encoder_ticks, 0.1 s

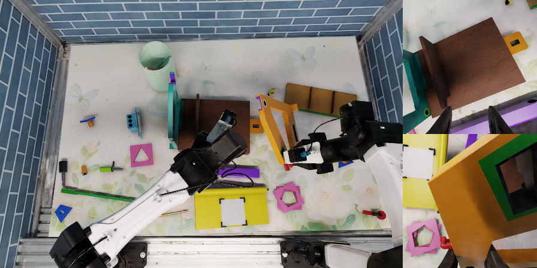R joints -4 92 72 -75 -38 -106, 273 -225 157, -1 61 -79, 99 14 9, 28. L joints -50 105 84 -40 -19 -18, 326 -8 149, 54 -14 -83, -43 -90 -13, 43. Camera 154 18 868, 26 2 -97, -1 -100 -2
2001,3098,2870,1195,1620,837,28,1475,3241,3001,1591,1829,1840,43

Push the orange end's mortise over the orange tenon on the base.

1946,3229,2869,1204,1327,732,0,1499,3327,3040,1633,1868,1756,44
